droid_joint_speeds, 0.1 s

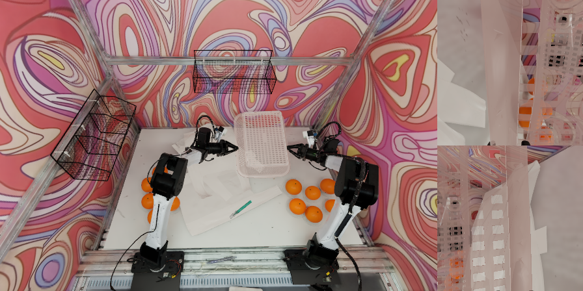R joints -18 117 71 3 -71 18, 474 -299 129, 53 82 -21, 32 -43 -85, 16. L joints -21 133 91 16 60 -44, 481 -27 122, 13 -97 -22, -37 -25 90, 16. Camera -119 65 881, 63 -1 -77, -1 -100 0

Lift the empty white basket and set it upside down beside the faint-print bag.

[-0.13, 0.52, 0.60, -0.16, 0.29, 0.26, 0.90, -0.23, 0.48, 0.55, -0.05, -0.58, -0.61, 0.92]
